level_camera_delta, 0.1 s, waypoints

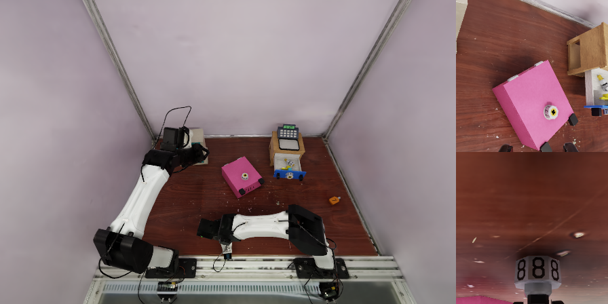R -29 836 274, -5 87 49, -100 0 -10, 17. L -114 584 480, 46 65 61, 83 -55 -4, 35. Camera 873, -1 77 64, 100 2 0

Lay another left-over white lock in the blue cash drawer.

R511457501500500501483 L500500501501501500501
